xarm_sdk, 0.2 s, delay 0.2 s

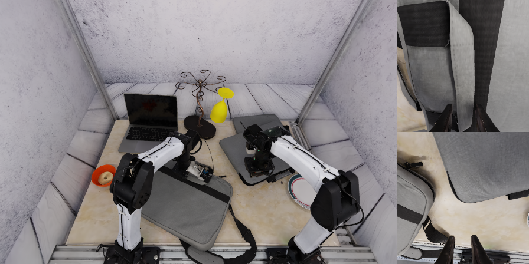R 279 -175 153, 0 1 -100, 13 -99 -1, 18. L 321 117 76, 0 -5 -100, -90 44 -2, 25. Camera -128 63 876, 66 0 -75, 0 -100 1
right.set_servo_cartesian([279.1, -175.1, 153.2, -179.6, 0.2, 7.7])
right.set_gripper_position(168)
left.set_servo_cartesian([321.0, 116.6, 75.5, -178.9, -2.9, -116.0])
left.set_gripper_position(235)

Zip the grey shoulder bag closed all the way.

right.set_servo_cartesian([279.1, -175.1, 153.2, -179.6, 0.1, 7.7])
right.set_gripper_position(157)
left.set_servo_cartesian([319.5, 113.0, 71.6, -179.9, -2.8, -115.9])
left.set_gripper_position(522)
